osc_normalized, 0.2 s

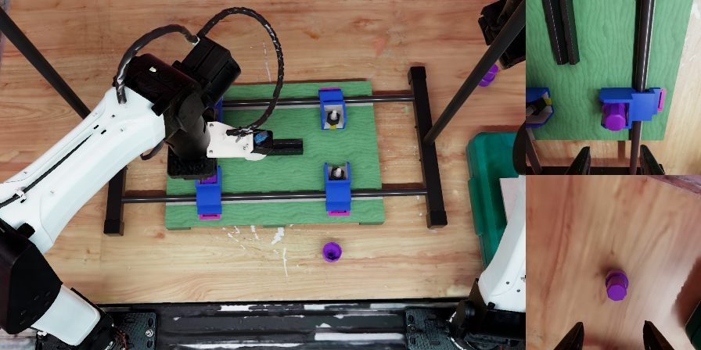R 464 -395 100, 8 -16 -98, -95 -32 -3, 49. L 259 119 127, 1 -3 -100, -100 -1 -1, 37. Camera -7 3 846, 32 3 -95, -1 -100 -3

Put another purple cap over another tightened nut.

[-0.008, 0.000, -0.005, 0.000, 0.010, 0.003, -0.06, -0.003, 0.002, 0.004, 0.000, 0.000, 0.000, 0.20]
